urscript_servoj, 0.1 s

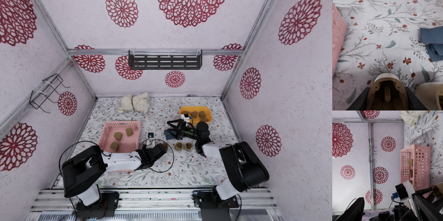R joints 16 95 33 61 -53 91, 329 -64 195, 34 94 -1, -1 -1 -100, 71. L joints -58 104 49 -6 -38 -48, 286 43 33, 73 -1 -68, -1 -100 0, 45. Camera -52 -41 799, 64 -1 -77, -1 -100 0
servoj([0.2841, 1.6570, 0.5785, 1.0725, -0.9304, 1.5902]) # right
rq_move(47) # right
servoj([-1.0077, 1.8108, 0.8530, -0.1080, -0.6547, -0.8306]) # left
rq_move(125) # left

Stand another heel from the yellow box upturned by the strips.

rq_move(46) # right
servoj([-1.0085, 1.8274, 0.8412, -0.0858, -0.6569, -0.8304]) # left
rq_move(135) # left
